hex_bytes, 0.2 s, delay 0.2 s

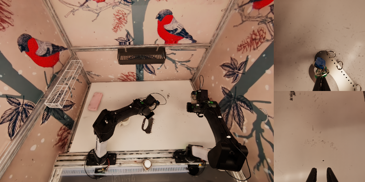R 386 728 423, 5 89 45, 99 0 -12, 17. L 89 802 415, 33 92 22, 56 0 -83, 1. Camera 899, -1 77 63, 100 2 0

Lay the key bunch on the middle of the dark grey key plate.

800800800800800800CDA75A86282C7F0810806FFF
